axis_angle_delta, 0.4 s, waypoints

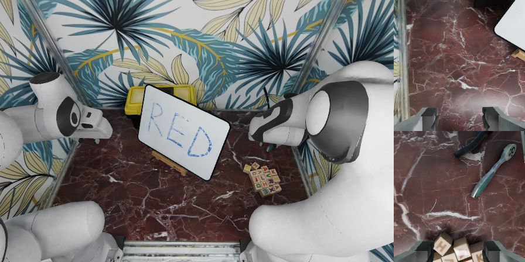R 421 -365 135, 1 1 -100, -10 -99 -1, 45. L 329 354 263, 0 0 -100, 0 -100 0, 44. Camera -102 -45 882, 62 0 -79, 2 -100 2

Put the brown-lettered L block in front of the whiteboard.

right position: -4.8 3.5 2.4; rotation: -0.01 0.02 1.00 18.8; gripper: 4.7
left position: 0.0 0.0 0.0; gripper: 4.3
